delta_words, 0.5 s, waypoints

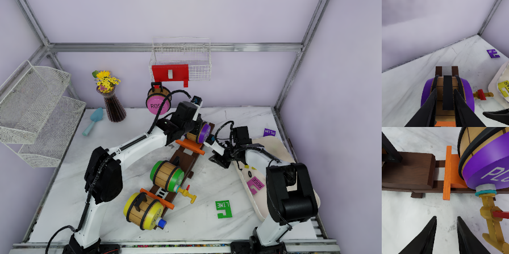R 99 797 493, -60 72 36, 46 -7 89, 33. L 21 691 609, 37 58 73, 89 2 -46, 29. Camera 884, 0 77 64, 100 0 0

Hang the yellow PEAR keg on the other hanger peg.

R right 0 open 1 L right 8 up 21 away 9 tipaway 4 tipright 4 open 1
